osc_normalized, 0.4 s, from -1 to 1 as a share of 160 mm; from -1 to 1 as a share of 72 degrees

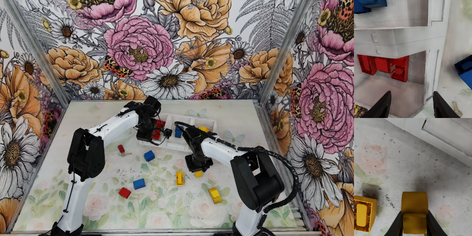R 287 -159 46, 11 2 -99, 27 -96 1, 30. L 448 59 75, 26 -5 -96, -94 23 -27, 56. Camera -146 -68 885, 65 0 -76, -1 -100 0

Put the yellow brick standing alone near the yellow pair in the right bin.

[0.429, -0.101, 0.324, -0.012, -0.008, 0.432, 1.00, -0.635, 0.234, -0.051, -0.004, 0.139, -0.123, -0.25]
